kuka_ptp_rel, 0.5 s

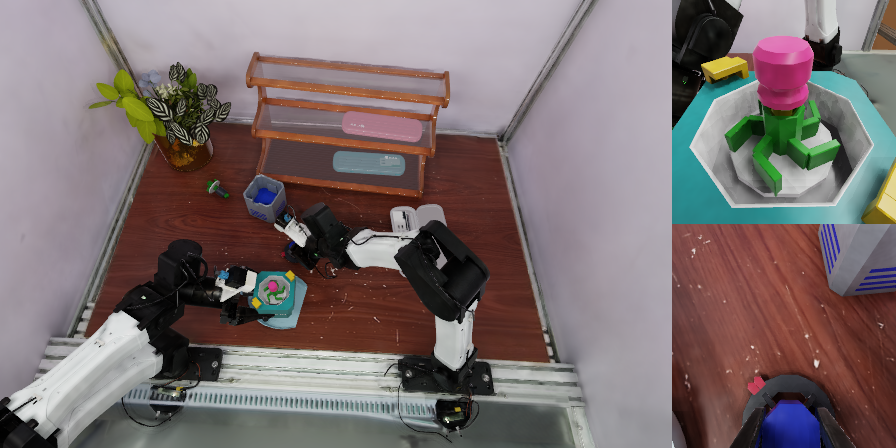R joints 50 109 58 3 -10 -10, 292 62 34, 31 60 -74, 88 -48 -1, 30. L joints -26 34 16 -13 58 27, 105 88 163, 1 -96 -28, -100 -1 0, 58. Camera -135 -40 883, 51 0 -86, 4 -100 2

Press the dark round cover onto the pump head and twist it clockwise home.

R: PTP_REL {A1 0.49, A2 -11.71, A3 14.28, A4 -30.72, A5 -10.65, A6 -12.45}
R: GRIP(0.0)
L: GRIP(17.6)
